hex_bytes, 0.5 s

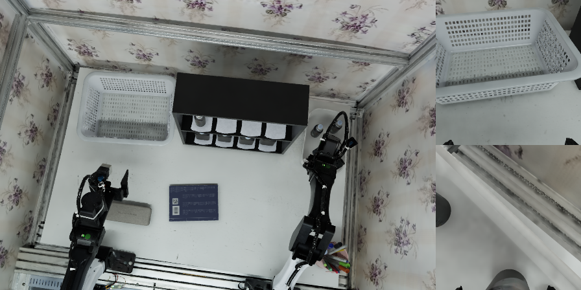R 444 1428 297, 51 79 34, 55 1 -84, 55. L -328 1286 208, 18 42 89, 98 0 -20, 74. Camera 1481, 1 97 23, 100 -1 0

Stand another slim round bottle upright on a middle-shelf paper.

7FE7FE7FE8027FC7E69EA800800800800800800389
